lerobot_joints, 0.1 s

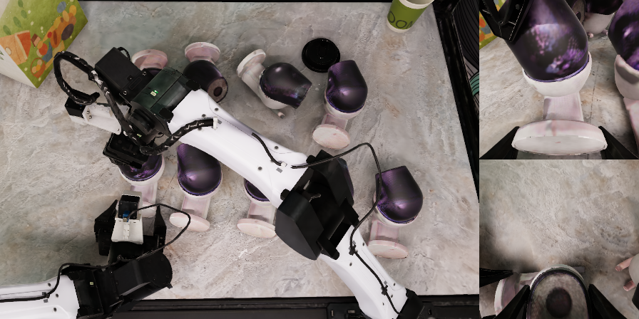R joints 52 138 132 -60 -15 -19, 306 168 119, 4 47 -88, 97 -23 -8, 61. L joints -69 77 9 16 -57 -38, 207 153 43, 91 -2 -42, -8 -99 -14, 78. Camera -1 -21 828, 37 -3 -93, -1 -100 2
{"right_j1.pos": 52.2, "right_j2.pos": 137.9, "right_j3.pos": 132.1, "right_j4.pos": -60.2, "right_j5.pos": -15.2, "right_j6.pos": -19.1, "right_grip.pos": 65, "left_j1.pos": -68.8, "left_j2.pos": 76.7, "left_j3.pos": 9.4, "left_j4.pos": 15.9, "left_j5.pos": -57.3, "left_j6.pos": -37.8, "left_grip.pos": 83}

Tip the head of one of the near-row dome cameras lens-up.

{"right_j1.pos": 49.6, "right_j2.pos": 124.6, "right_j3.pos": 108.1, "right_j4.pos": -33.3, "right_j5.pos": -24.6, "right_j6.pos": -22.4, "right_grip.pos": 51, "left_j1.pos": -68.7, "left_j2.pos": 76.7, "left_j3.pos": 9.4, "left_j4.pos": 16.0, "left_j5.pos": -57.3, "left_j6.pos": -37.7, "left_grip.pos": 64}
